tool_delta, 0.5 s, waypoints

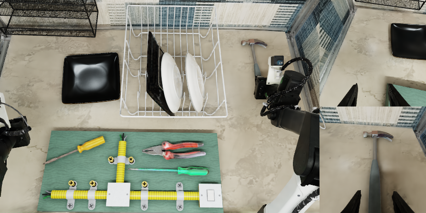R 388 827 490, 3 54 84, 100 -5 0, 47. L -377 706 273, -14 66 74, 98 -1 20, 44. Camera 881, 2 91 42, 100 -2 0

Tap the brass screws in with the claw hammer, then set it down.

R505499544501500500499 L499500500501500500501
